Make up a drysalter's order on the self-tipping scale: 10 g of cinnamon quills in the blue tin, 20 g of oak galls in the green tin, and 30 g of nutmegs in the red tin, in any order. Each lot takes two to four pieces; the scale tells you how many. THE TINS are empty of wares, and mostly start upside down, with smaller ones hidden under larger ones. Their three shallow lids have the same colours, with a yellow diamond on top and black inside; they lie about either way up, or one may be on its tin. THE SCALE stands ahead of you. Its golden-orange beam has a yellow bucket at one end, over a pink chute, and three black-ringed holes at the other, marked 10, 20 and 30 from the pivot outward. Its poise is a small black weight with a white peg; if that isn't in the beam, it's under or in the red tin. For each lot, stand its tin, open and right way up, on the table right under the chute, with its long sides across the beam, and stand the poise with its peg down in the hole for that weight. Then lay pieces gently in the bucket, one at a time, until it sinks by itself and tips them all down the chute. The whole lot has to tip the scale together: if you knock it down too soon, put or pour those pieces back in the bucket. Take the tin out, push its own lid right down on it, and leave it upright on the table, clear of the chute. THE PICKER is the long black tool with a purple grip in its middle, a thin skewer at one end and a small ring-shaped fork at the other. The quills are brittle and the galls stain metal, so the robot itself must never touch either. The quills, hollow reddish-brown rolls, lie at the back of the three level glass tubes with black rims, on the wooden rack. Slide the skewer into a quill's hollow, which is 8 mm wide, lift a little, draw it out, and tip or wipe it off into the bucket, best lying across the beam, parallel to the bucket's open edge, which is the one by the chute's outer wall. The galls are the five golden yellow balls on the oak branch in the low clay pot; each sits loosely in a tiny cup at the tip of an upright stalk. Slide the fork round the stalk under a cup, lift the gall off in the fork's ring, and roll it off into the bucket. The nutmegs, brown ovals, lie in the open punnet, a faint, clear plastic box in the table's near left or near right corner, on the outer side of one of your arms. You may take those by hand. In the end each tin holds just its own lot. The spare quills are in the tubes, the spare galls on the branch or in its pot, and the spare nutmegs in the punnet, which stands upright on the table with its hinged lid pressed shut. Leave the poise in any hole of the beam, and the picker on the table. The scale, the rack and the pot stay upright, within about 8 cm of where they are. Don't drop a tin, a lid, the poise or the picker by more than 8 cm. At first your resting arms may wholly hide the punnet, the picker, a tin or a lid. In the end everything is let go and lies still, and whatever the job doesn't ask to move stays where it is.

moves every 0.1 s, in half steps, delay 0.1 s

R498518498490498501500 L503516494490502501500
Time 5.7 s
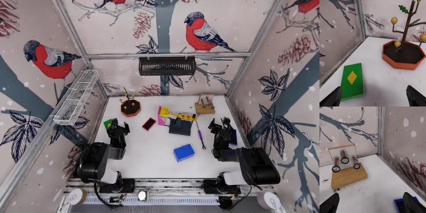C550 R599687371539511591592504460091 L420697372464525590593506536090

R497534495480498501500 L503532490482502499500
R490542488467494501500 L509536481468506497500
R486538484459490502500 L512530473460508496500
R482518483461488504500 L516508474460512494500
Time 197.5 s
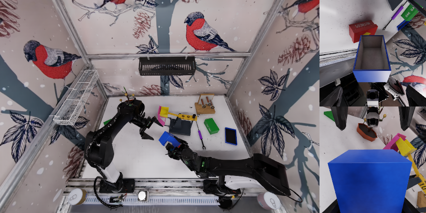C550 R512687335448531580559446560069 L493673342579556473559445560089

hold
hold
hold
hold
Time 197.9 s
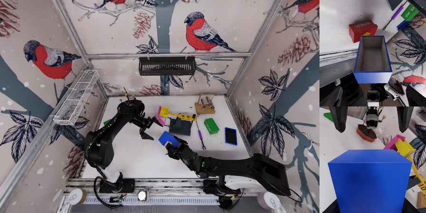C550 R512686335448530580560446560069 L493673342579556473559445560089

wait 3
L503500507
L508500511502496498500
L523510505
L538520500
L538522489502500498500
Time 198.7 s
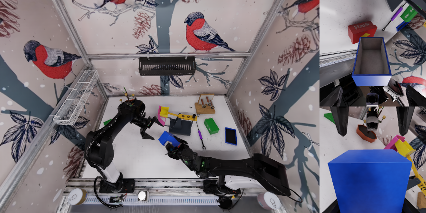C550 R512686335448530580560446560069 L496675341579556473559447561089

L530512490504502499500
L515500496507500497500
L506492499508500497500
L500490500508500497500
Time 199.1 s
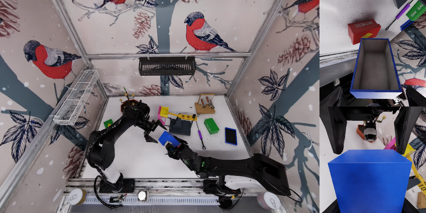C550 R512686335448530580560446560069 L499678339578555471560448561089

L500488500508500497500
L500488500506500499500
L500488500506500499500
L500488502506500499500
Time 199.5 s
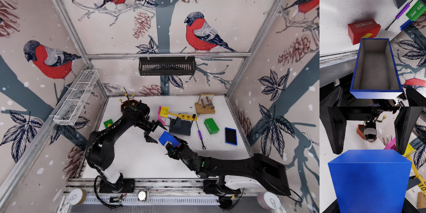C550 R512687335448531579559446560069 L499678339578555472560447560089

L500488502506500499500
L500490502506500499500
L502492502
L502496502
hold
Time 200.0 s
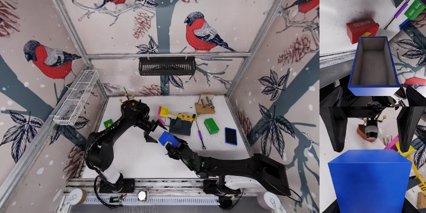C550 R512687335448531579559446560069 L500677339579555472559445559089

hold
hold
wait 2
L503502507
L507502509502498500500
